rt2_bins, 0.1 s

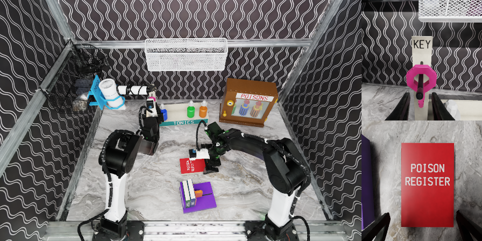R 288 -52 40, -5 42 -91, 99 12 0, 93. L 546 200 175, 99 10 8, 10 -100 1, 32. Camera -122 51 888, 62 1 -78, 0 -100 -1

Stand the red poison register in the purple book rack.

0 128 128 126 128 128 128 0 118 128 126 128 129 128 166
